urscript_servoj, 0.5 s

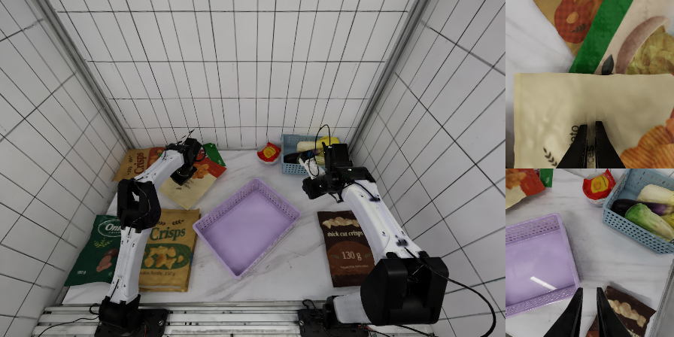R joints 1 86 76 -49 -13 -20, 376 -257 195, 49 24 -83, 43 -90 -1, 21. L joints -13 145 130 -67 -25 -67, 526 262 44, 22 39 -90, 83 -55 -3, 6. Camera -54 -65 801, 65 0 -76, 0 -100 0
servoj([0.0252, 1.5053, 1.3288, -0.8529, -0.2299, -0.3488]) # right
rq_move(196) # right
servoj([-0.2232, 2.5377, 2.2723, -1.1679, -0.4449, -1.1723]) # left
rq_move(238) # left

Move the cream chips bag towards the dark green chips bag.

rq_move(197) # right
servoj([-0.2200, 2.5390, 2.3119, -1.1541, -0.5212, -1.1679]) # left
rq_move(244) # left
